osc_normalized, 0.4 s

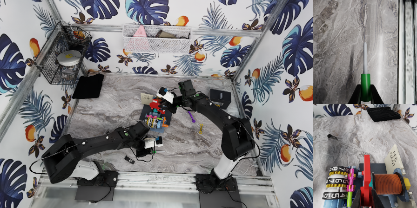R 358 -8 191, 17 80 -58, 98 -21 0, 15. L 136 36 71, -5 -56 -83, -99 -10 12, 13. Camera -144 17 936, 56 0 -83, 3 -100 2

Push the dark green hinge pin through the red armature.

[0.000, 0.000, 0.000, 0.000, 0.000, 0.000, 1.00, 0.062, 0.136, 0.202, -0.022, -0.013, -0.059, 1.00]
